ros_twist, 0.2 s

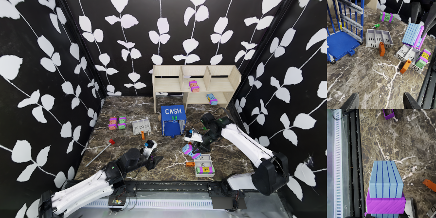R 169 -119 159, -22 54 -81, 94 -10 -33, 26. L 145 82 156, 48 -78 -40, -78 -59 22, 56. Camera -134 55 883, 64 0 -77, 1 -100 1

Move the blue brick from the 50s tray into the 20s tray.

right_twist: {linear: {x: 0.006, y: 0.048, z: 0.045}, angular: {x: 0.37, y: 0.17, z: -0.15}}
right_gripper: {position: 0.010}
left_twist: {linear: {x: -0.012, y: 0.016, z: 0.120}, angular: {x: -0.38, y: 0.17, z: -0.15}}
left_gripper: {position: 0.057}
